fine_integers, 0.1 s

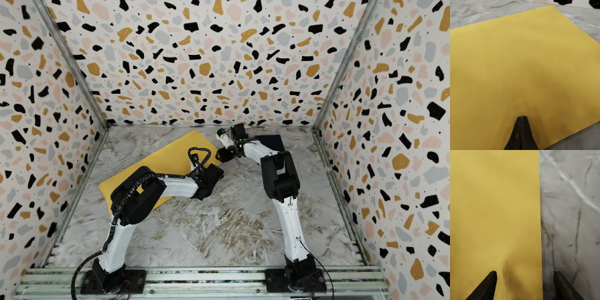R 541 -57 19, 39 51 -76, 65 -74 -16, 58. L 425 67 26, 78 31 -55, 34 -94 -4, 0. Camera -145 -44 875, 64 -3 -77, -1 -100 2
54107,-5663,1877,-24971,-8512,-8054,5793,42545,6676,2560,-25639,-4303,-13800,0

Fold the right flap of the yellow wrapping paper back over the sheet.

54895,-5862,292,-25172,-8539,-8529,5880,42539,6682,2838,-25664,-4330,-13894,0
